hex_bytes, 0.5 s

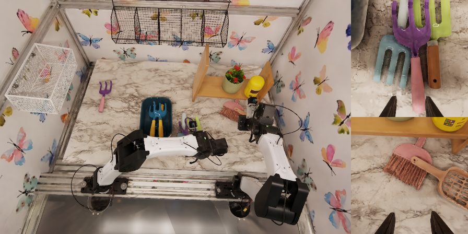R 343 786 416, 0 78 63, 100 1 -2, 46. L 98 834 300, -6 89 45, 99 0 14, 38. Camera 914, 2 88 48, 100 -2 0

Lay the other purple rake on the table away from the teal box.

80080080080080080080B76686C80F8057F87F8989
